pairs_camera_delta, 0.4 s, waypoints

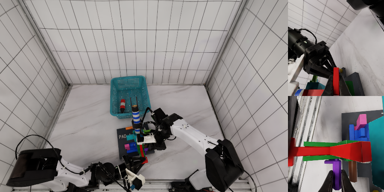R 29 273 778, -48 70 52, -20 -67 72, 13. L -4 309 707, 89 -25 39, 11 93 34, 8. Camera 886, 0 -65 -76

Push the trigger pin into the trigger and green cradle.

R: position x=-7 y=+1 z=+0 rotation rx=-1.1 ry=+0.2 rz=-0.7 grip=-13 | L: position x=+0 y=+0 z=+1 rotation rx=+0.0 ry=-0.2 rz=+0.4 grip=-8
